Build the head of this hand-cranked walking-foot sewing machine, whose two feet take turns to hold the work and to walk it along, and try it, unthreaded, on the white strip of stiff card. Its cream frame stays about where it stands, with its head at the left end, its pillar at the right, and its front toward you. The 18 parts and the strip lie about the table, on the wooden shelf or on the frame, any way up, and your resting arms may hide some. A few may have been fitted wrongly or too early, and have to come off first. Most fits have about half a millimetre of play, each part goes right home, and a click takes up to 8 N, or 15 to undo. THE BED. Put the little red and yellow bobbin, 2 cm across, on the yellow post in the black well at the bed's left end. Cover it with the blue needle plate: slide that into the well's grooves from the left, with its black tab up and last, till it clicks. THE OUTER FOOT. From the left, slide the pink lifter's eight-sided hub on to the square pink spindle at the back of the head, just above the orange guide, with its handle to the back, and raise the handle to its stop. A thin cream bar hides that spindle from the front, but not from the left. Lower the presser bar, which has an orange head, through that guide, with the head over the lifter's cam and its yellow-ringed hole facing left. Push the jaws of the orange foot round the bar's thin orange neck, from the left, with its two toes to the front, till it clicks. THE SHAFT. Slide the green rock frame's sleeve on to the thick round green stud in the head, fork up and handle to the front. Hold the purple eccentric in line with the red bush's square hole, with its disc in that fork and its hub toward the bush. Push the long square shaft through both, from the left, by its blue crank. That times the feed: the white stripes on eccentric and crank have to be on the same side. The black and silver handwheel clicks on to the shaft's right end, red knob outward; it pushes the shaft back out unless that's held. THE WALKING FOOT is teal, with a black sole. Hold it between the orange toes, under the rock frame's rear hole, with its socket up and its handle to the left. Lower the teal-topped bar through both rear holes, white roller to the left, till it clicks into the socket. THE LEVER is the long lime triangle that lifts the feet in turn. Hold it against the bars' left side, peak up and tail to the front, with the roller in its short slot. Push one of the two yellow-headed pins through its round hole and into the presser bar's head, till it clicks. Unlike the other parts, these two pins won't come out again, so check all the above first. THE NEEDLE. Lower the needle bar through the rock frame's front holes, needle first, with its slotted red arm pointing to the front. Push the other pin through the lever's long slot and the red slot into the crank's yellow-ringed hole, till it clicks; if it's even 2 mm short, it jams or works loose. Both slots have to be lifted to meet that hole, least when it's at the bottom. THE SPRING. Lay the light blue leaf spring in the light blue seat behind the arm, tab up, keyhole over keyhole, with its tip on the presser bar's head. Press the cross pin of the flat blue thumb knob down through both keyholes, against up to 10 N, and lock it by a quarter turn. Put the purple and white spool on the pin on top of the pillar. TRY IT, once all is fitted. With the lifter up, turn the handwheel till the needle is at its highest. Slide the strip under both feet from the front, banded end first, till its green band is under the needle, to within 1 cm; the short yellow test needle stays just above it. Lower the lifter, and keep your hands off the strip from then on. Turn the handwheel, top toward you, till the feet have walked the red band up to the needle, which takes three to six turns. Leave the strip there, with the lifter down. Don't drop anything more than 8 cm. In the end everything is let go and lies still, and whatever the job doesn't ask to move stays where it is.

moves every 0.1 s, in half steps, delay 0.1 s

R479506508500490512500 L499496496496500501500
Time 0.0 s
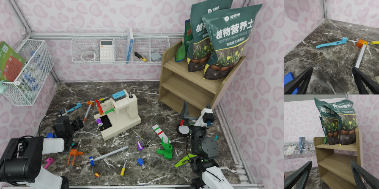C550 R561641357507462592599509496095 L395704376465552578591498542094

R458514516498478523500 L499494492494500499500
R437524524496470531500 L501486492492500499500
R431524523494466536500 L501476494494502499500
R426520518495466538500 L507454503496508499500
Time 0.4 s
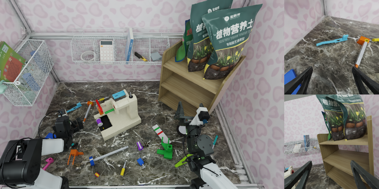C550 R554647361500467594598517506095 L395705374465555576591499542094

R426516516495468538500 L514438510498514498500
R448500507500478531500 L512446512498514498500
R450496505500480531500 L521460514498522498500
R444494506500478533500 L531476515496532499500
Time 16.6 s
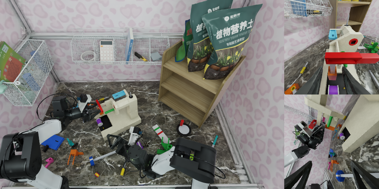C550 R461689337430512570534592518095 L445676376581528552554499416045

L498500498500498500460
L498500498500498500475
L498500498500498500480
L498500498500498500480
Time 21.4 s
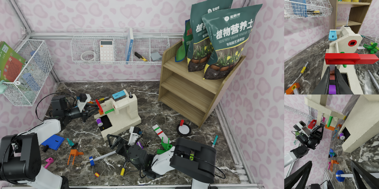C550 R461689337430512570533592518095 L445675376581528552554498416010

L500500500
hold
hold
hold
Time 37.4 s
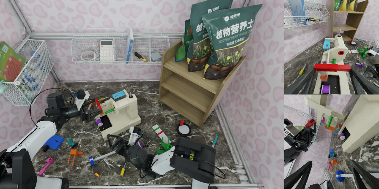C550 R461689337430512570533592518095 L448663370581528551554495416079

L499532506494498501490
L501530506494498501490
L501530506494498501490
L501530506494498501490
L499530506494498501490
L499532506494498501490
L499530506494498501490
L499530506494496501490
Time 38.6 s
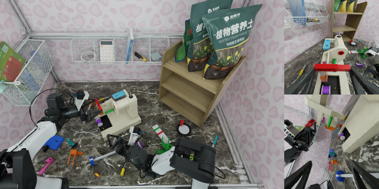C550 R461689337430512570533592518095 L448663370582527551554495416079

L496528509499496504490
L492526512505494507490
L488524514506492509490
L483524515508490511490
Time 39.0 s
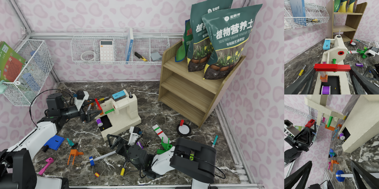C550 R461689337430512570533592518095 L448663370582526551554495416079

L483520515506490511490
L484516513506492511490
L486512513504492511490
L486508513504492511490
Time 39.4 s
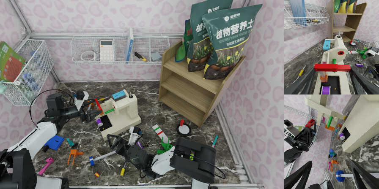C550 R461689337430512570533592518095 L448663370582526551554495416079

L486502513504492511490
L486498513504492511490
L486494513506492511490
L486488515506492511490
L486488515508492511490
L486488515508492511490
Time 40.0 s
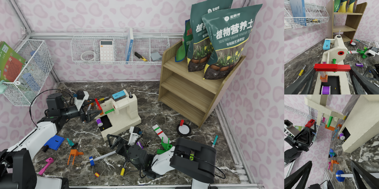C550 R461689337430512570533592518095 L448663370582526551554495416079

L486488513508492511490
L486488513508492511490
L486488513508492509490
L486488513508492509490
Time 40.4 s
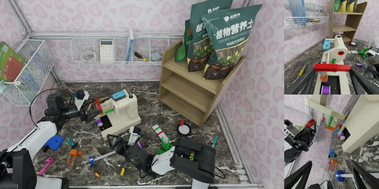C550 R461689337430512570533592518095 L448663370582527551554495416079

L486490513508492509490
L486488513508492509490
L488484514512494508490
L492478514516496509490
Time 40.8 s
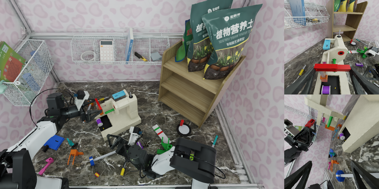C550 R461689337430512570533592518095 L448663370582527551554495416079

L495474515522498508490
L497468517524498510490
L497468517524498508490
L497468517524498508490
L495468517524498508490
L495470517524498508490
L497468517524498508490
L497470517524498508490
L495472515522498508490
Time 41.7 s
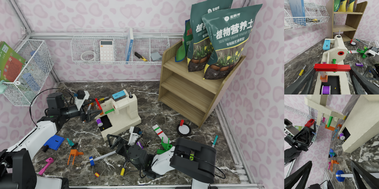C550 R461689337430512570533592518095 L448662370582527551554495416079

L495474515524498508490
L495474515522498508490
L497474515521498506490
L495474515521498506490
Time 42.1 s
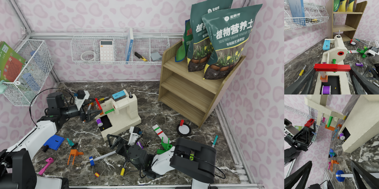C550 R461689337430512570533592518095 L448662370582528550553496416079

L495474515521498506490
L495476515521498506490
L496472513520498507490
L498468513518498507490
L496464511517498505490
L494464511517496505490
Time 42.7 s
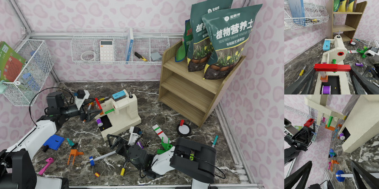C550 R461689337430512570533592518095 L448661370582528550553496416079

L492464512515496505490
L494462511513496506490
L492464512511496506490
L492466512511494506490
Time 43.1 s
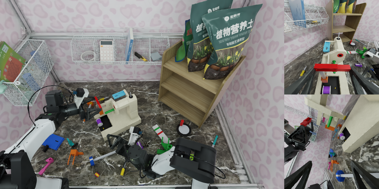C550 R461689337430512570533592518095 L448659370582528550553496415079

L490468512513494506490
L490468512513494506490
L490476512513494506490
L490482512513494506490
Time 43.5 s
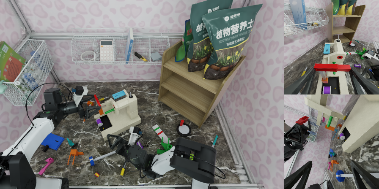C550 R461689337430512570533592518095 L448655370582528550553496415079

L490486512513494506490
L490486512513494506490
L490488512513494506490
L490488512513494506490
L490488512511494504490
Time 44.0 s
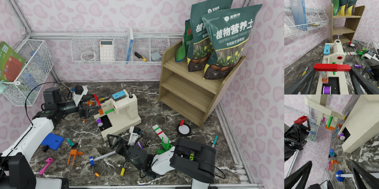C550 R461689337430512570533592518095 L448654370582528550553496415079

L490492512511496504490
L490494512509496504490
L492494512509496504490
L490492510501494504490
L485490507495492505490
L485484507492492503490
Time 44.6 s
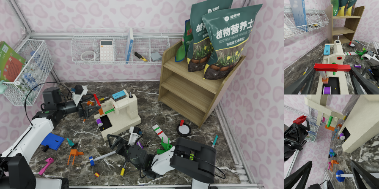C550 R461689337430512570533592518095 L448652370582527551553498415079

L485494505489490504490
L485502505489490504490
L485502505489490504490
L485500507491492504490
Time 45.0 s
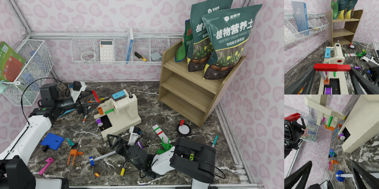C550 R461689337430512570533592518095 L448647370582527551553498415079

L485498507492492503490
L493520495482496499490
L503548481466500494490
L506560479462502491490
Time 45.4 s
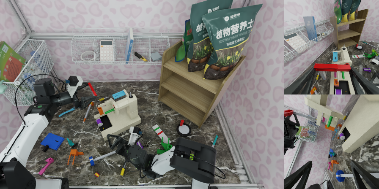C550 R461689337430512570533592518095 L445639374577524559558514420079

L508560476460504491490
L508560476460504491490
L507560474459504489490
L508560476459504489490
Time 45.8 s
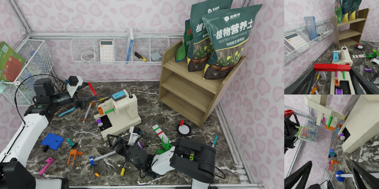C550 R461689337430512570533592518095 L445639374577524560558514420079

L508556476462504491490
L506550479466504492490
L505540483475504495490
L504530489481502497490
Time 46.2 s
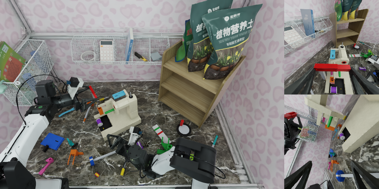C550 R461689337430512570533592518095 L446643373578528556558504418079

L503520493489502498490
L502508498
hold
hold
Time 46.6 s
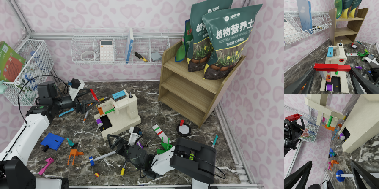C550 R461689337430512570533592518095 L446646372579530554557498418079

hold
L485502495497500505490
L472506489494500511490
L466528494495498525490
L470540505501498540490
L472554513503500550490
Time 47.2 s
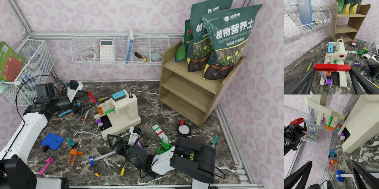C550 R461689337430512570533592518095 L443650371577537552558496419079

L469564518502500557490
L464566517503502560490
L459566512503504562490
L457562508501508563490
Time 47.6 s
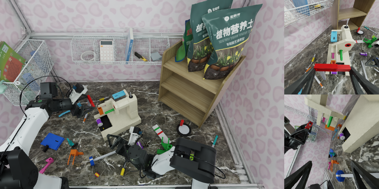C550 R461689337430512570533592518095 L439661373567554551557506418079

L452560507499510561490
L446560506497510562490
L443560502495510562490
L437558499493510560490
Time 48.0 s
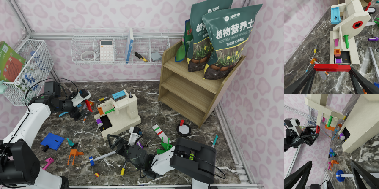C550 R461689337430512570533592518095 L434671373555570547552515416079

L431556499491512561490
L424554498489512559490
L420552496487512559490
L418552495487512559490
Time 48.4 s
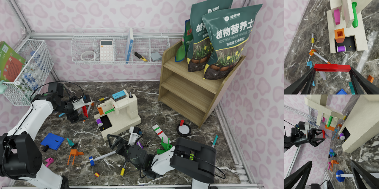C550 R461689337430512570533592518095 L425683372535586537542521412079

L413550494485512560490
L409548492484512558490
L407546491482512558490
L411542490482514556490
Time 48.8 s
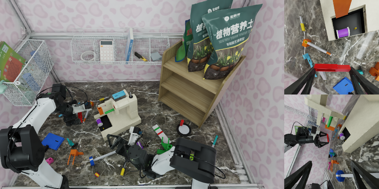C550 R461689337430512570533592518095 L417693371518594529533521408079

L415540491480516555490
L425534491479518551490
L431528492480518546490
L440518495483518542490
